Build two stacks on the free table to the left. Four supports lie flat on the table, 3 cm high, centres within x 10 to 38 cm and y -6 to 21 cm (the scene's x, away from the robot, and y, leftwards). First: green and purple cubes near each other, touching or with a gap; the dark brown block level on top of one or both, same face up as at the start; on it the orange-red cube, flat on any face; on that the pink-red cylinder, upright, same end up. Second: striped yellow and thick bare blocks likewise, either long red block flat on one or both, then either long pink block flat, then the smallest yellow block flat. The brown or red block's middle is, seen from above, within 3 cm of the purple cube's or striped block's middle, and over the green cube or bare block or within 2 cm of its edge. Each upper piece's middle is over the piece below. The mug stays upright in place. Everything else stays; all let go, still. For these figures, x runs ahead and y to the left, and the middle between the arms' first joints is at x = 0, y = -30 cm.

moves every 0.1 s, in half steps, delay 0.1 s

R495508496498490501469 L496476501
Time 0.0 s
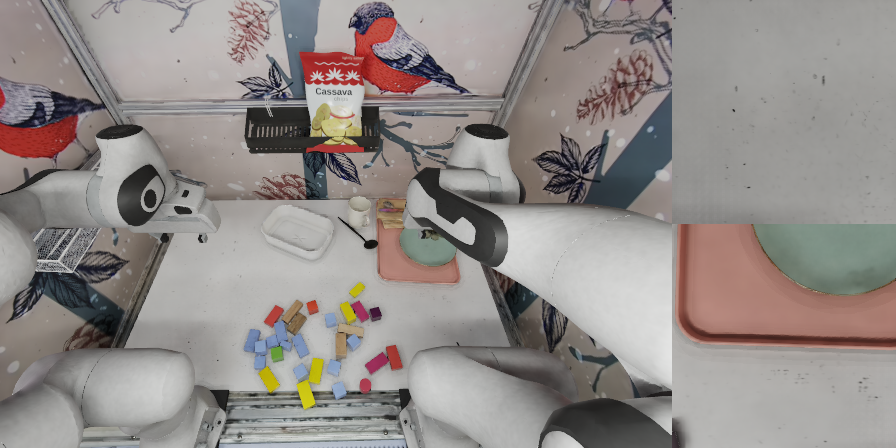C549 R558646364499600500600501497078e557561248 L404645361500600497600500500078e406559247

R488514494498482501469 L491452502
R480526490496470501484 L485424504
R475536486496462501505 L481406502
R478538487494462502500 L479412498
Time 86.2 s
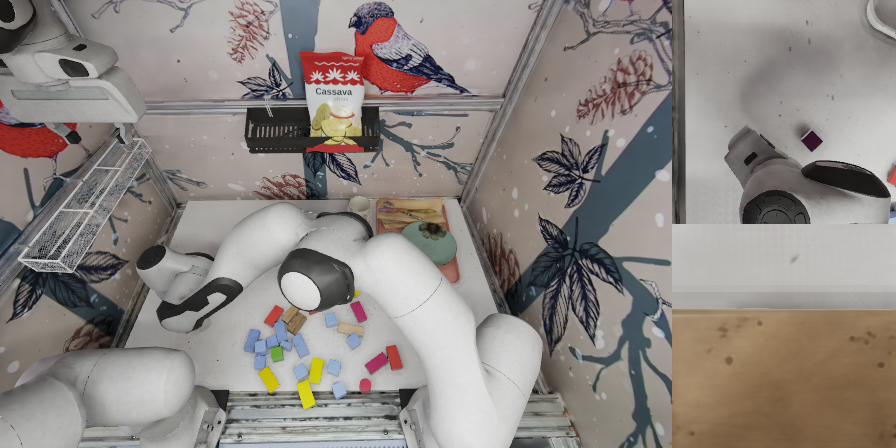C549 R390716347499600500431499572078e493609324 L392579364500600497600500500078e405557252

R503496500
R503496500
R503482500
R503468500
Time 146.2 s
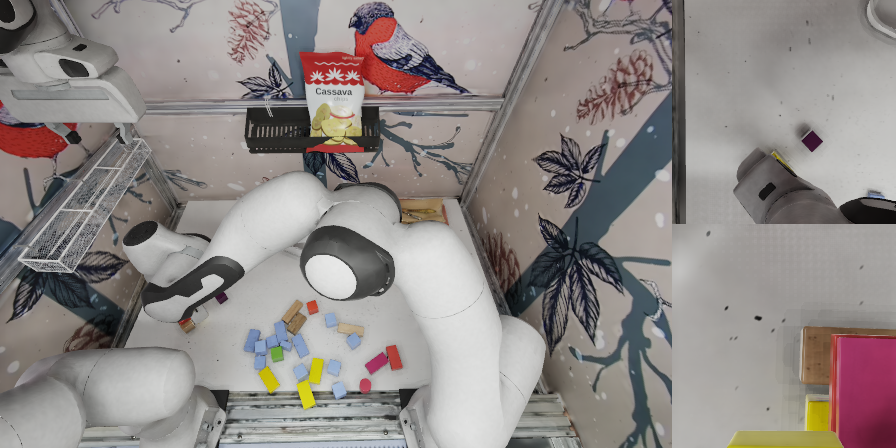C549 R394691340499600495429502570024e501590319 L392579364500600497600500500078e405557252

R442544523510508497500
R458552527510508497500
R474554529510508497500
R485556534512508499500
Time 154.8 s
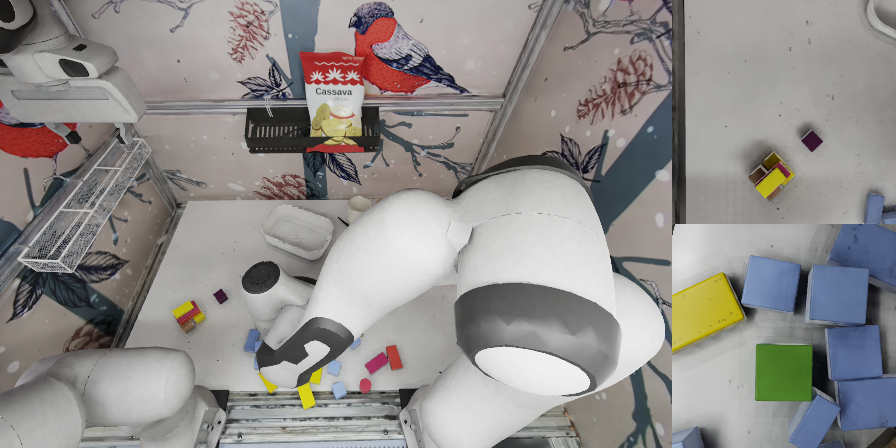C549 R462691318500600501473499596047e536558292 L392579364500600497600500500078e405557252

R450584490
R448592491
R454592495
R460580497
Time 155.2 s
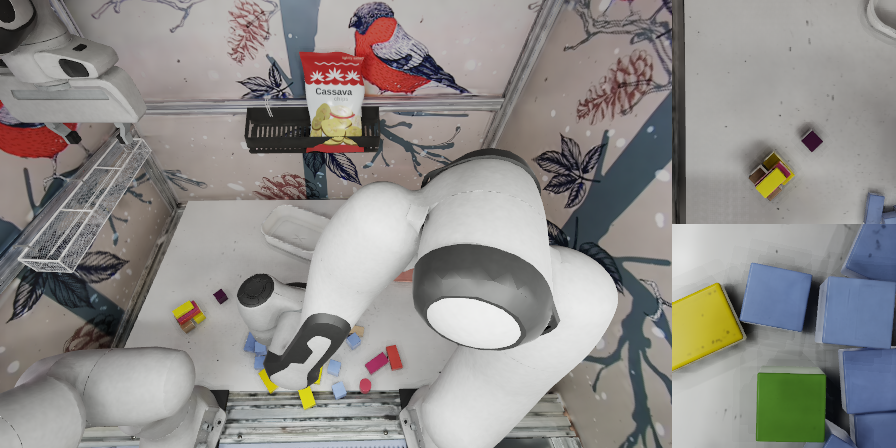C549 R458700317500600500473500596047e530561299 L392579364500600497600500500078e405557252

R468574497
R473564498
R476556498
R479542498
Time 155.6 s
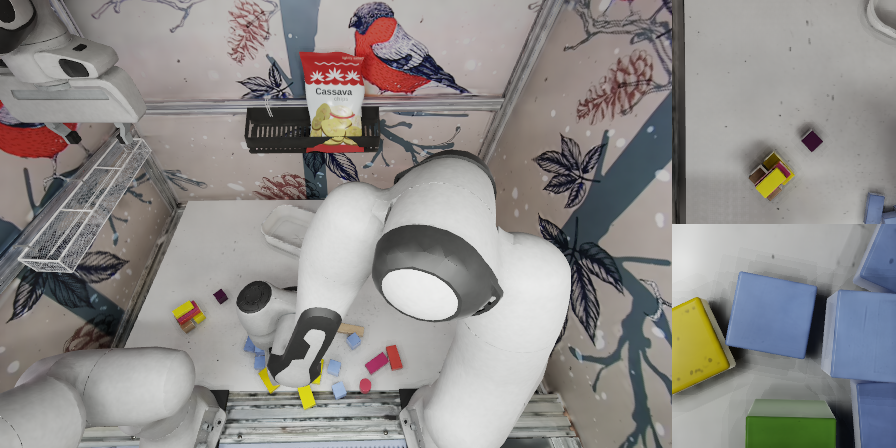C549 R456708317500600499473501596047e524565305 L392579364500600497600500500078e405557252

R482532499
R482524499
R483522500
R484520499
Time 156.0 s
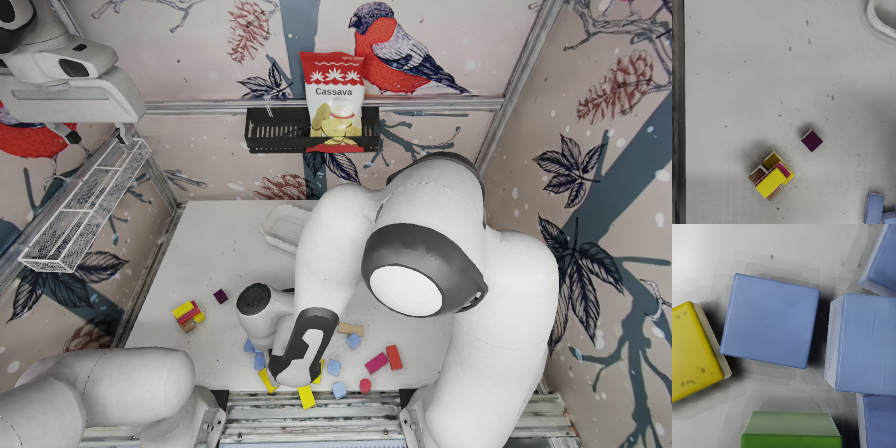C549 R456709316500600499473501596047e522567306 L392579364500600497600500500078e405557252

R484522499
R486520498
R490518497
R494518499
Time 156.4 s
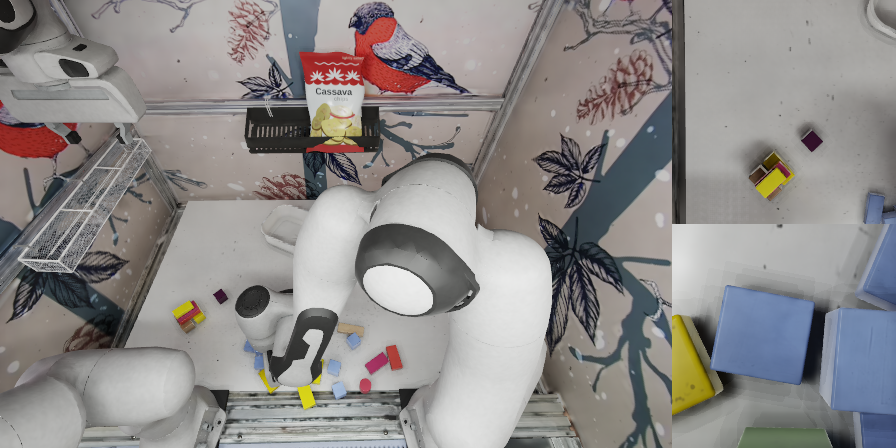C549 R454711316500600500474500597047e520568307 L392579364500600497600500500078e405557252

R498516501
R500512503
R501510502
R500510500
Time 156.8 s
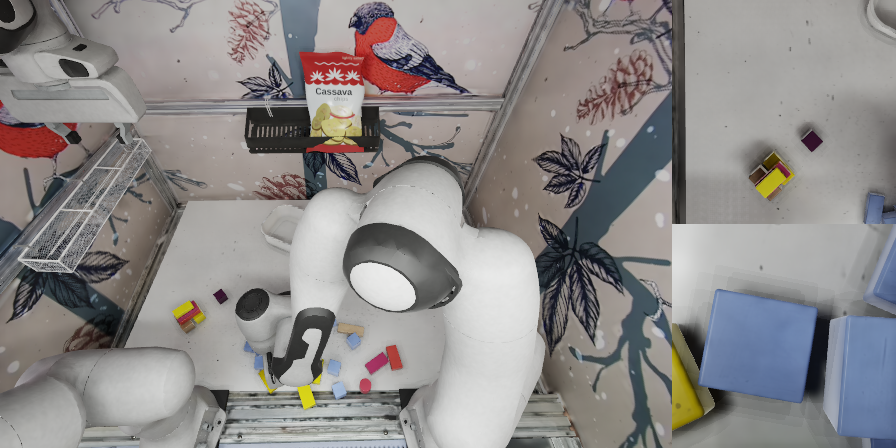C549 R454714316500600499474501597047e517570309 L392579364500600497600500500078e405557252

R500508500
R500508500
hold
R500500500
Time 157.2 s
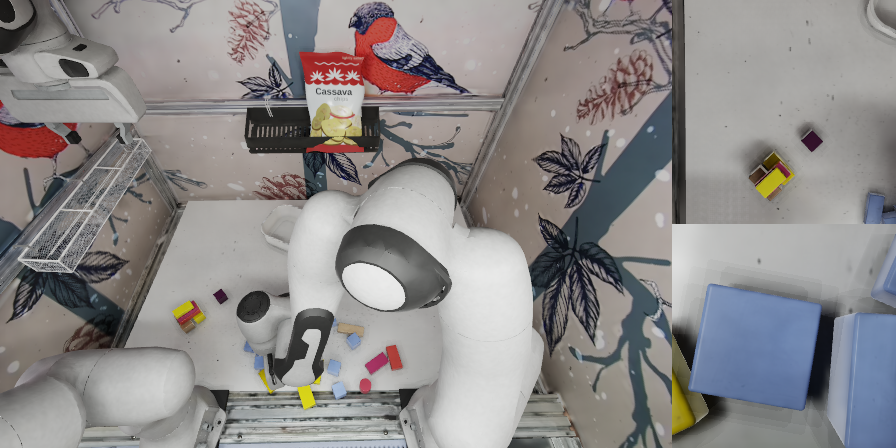C549 R454716316500600499474501597047e516571310 L392579364500600497600500500078e405557252

hold
R500494500
R500492500
R501492502
R501492502
R501492502
R501492502
R503492500
R503492500
R503492500
R503494500
R503494500
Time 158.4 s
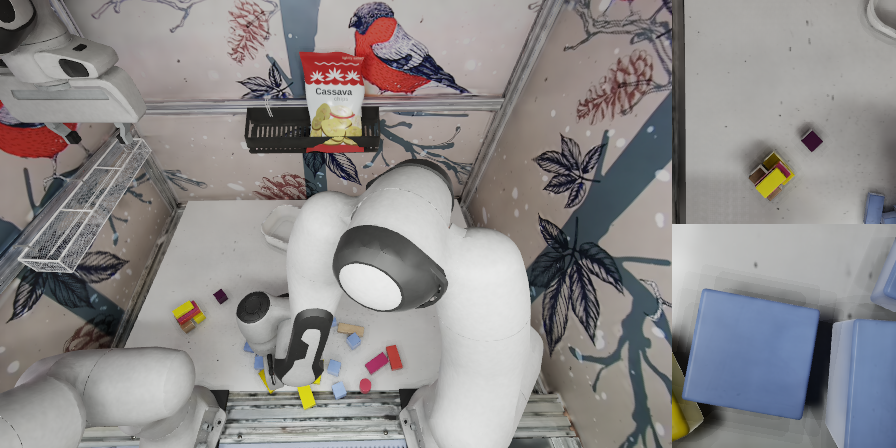C549 R453716317499600500474500597047e515572310 L392579364500600497600500500078e405557252

R504496499
R506498498
R508500497
R508500497
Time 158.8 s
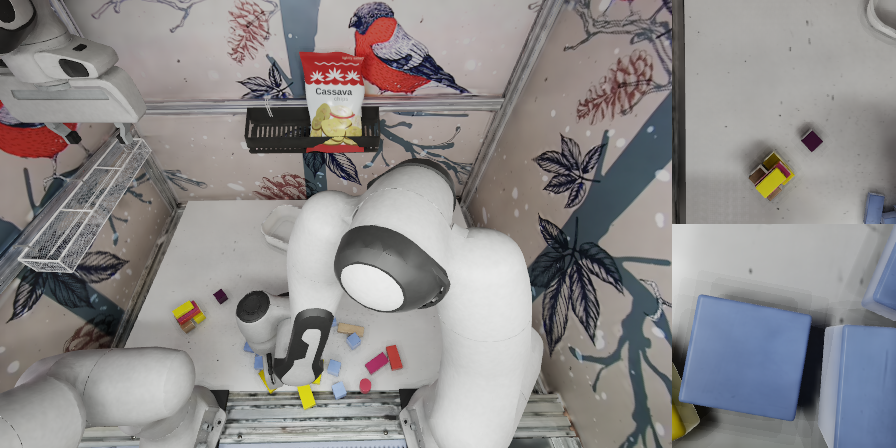C549 R453716317499600500474500597047e516571310 L392579364500600497600500500078e405557252

R506500498502500499494
R502500499500500500494
R500500500500500500487
R498500501500500500487
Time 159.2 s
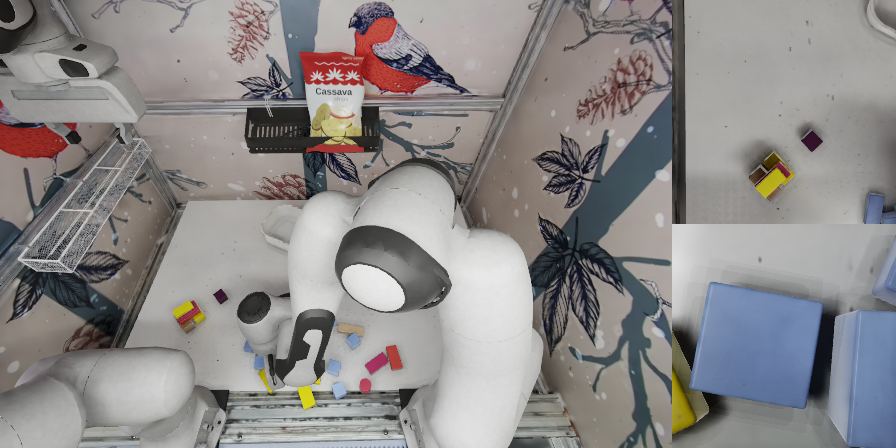C549 R454716316499600500474500597038e516571309 L392579364500600497600500500078e405557252

R498500501500500500487
R498500501500500500487
R498500501500500500494
R498500501500500500494
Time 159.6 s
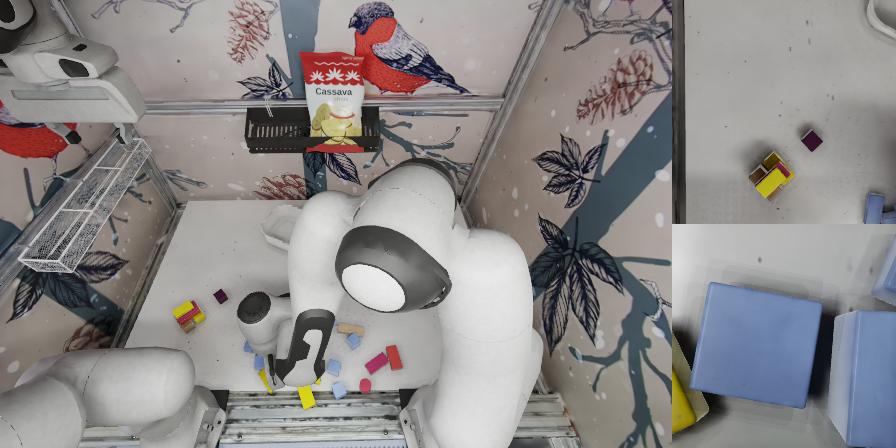C549 R454716316499600500474500597029e516571309 L392579364500600497600500500078e405557252

R498488501500500500494
R498476501500500500504
R500456500
R503438500
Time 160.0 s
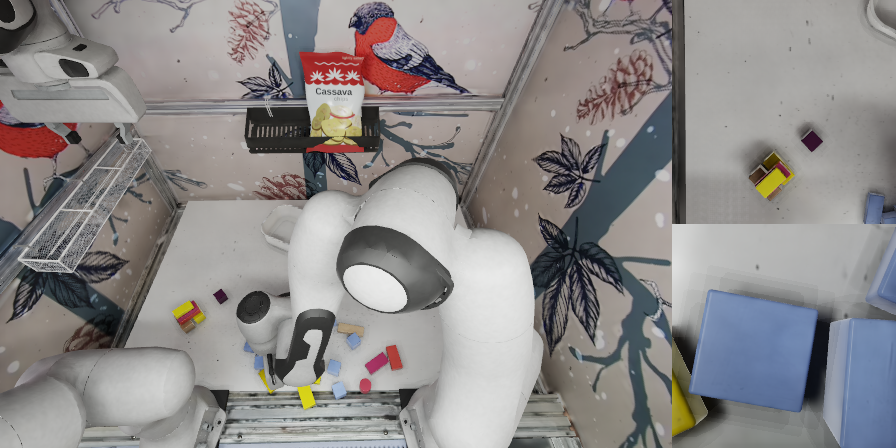C549 R453714316499600501474499596029e518570308 L392579364500600497600500500078e405557252

R499420508
R494408519
R492428523
R494452522
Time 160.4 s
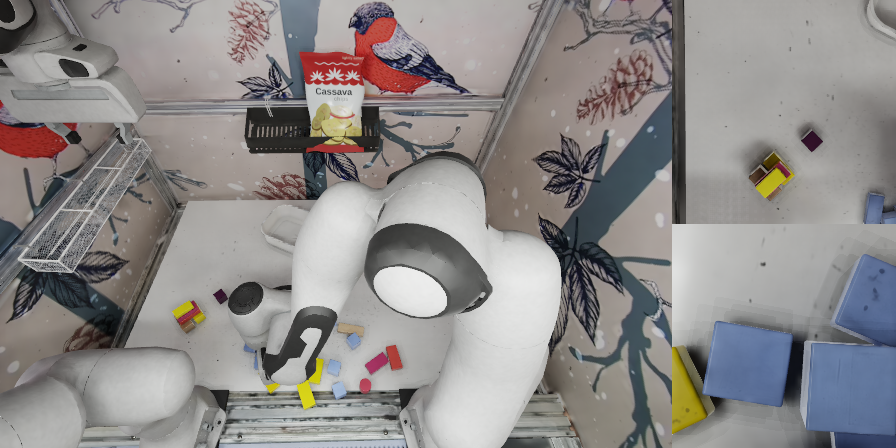C549 R451702318499600502475498597029e524565305 L392579364500600497600500500078e405557252

R494478515
R493494510494498499500
R489498508493498498500
R486498511493498498500
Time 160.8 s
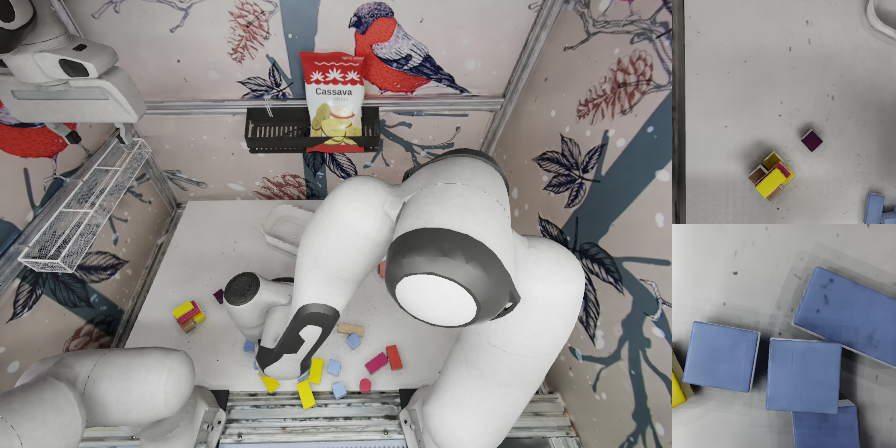C549 R451699321499600503475497597029e527563303 L392579364500600497600500500078e405557252

R484498509492498499500
R486498505493498500500
R490502503492498499500
R490502500492498499500
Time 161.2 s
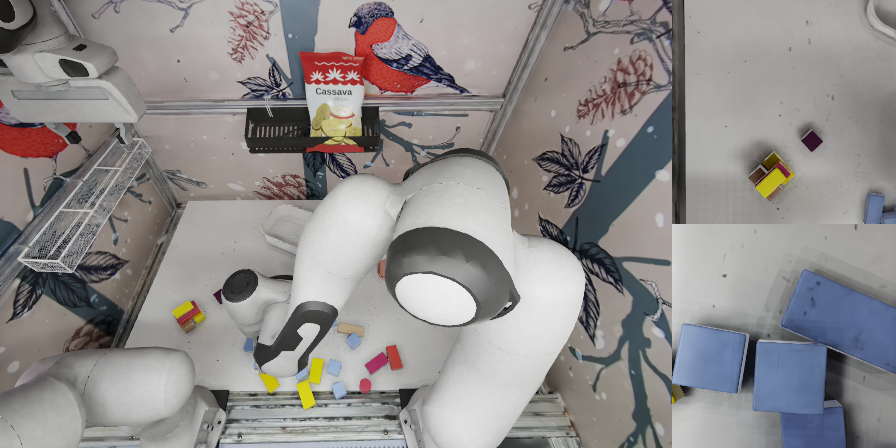C549 R451698322499600503475496597029e527563303 L392579364500600497600500500078e405557252

R490502500492498499500
R490502500493498500500
R491504502494498499500
R493506500
